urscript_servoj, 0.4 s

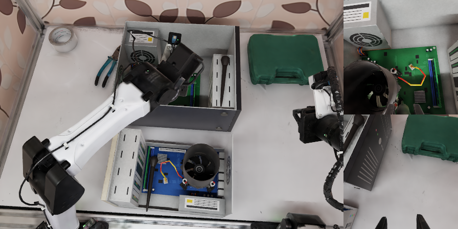R joints -4 55 65 -57 -9 -10, 267 -297 258, 68 12 -72, 17 -99 -1, 29. L joints -45 111 107 -55 -27 -27, 403 25 211, 65 0 -76, -12 -99 -11, 17. Camera -3 1 857, 41 2 -91, 0 -100 -2
servoj([-0.0666, 0.9615, 1.1316, -0.9870, -0.1642, -0.1703]) # right
rq_move(175) # right
servoj([-0.7832, 1.9380, 1.8596, -0.9580, -0.4712, -0.4715]) # left
rq_move(208) # left

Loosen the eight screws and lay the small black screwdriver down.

servoj([-0.5289, 2.0750, 2.1174, -0.9770, 0.2172, 0.3496]) # left
rq_move(255) # left
